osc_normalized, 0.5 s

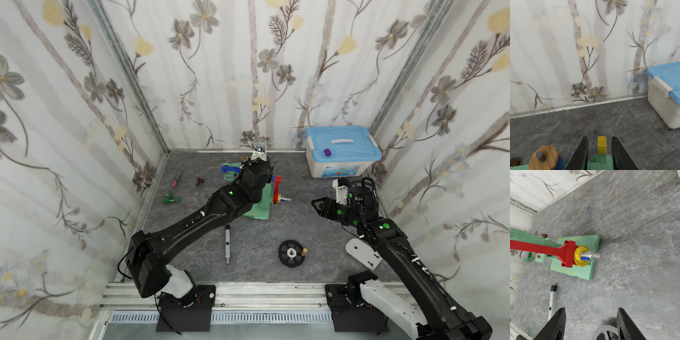R 259 -178 218, 64 50 -58, 8 -79 -60, 45. L 369 43 353, 97 -14 -21, -16 -98 -9, 22. Camera -126 60 897, 63 0 -78, 0 -100 0

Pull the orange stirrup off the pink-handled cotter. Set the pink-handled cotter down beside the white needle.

[-0.036, -0.310, -0.180, -0.204, 0.023, -0.154, 0.06, -0.271, 0.270, -0.072, 0.134, 0.119, 0.099, 0.56]
